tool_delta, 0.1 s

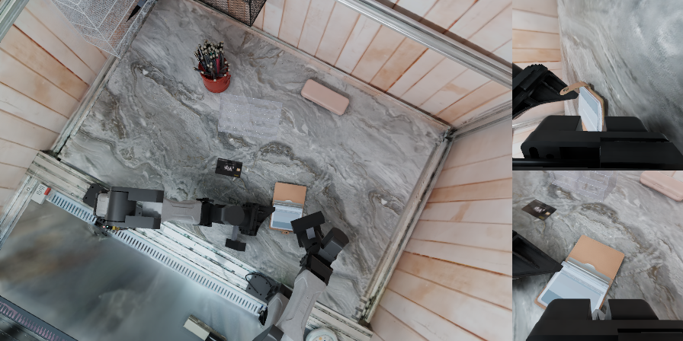R 150 1158 -24, -23 69 68, 94 -2 33, 0. L 52 1160 27, 86 49 -14, -48 87 7, 4. Camera 1182, 0 99 13, 100 0 0

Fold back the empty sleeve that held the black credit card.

R498497498501498503500 L500499501502499500496
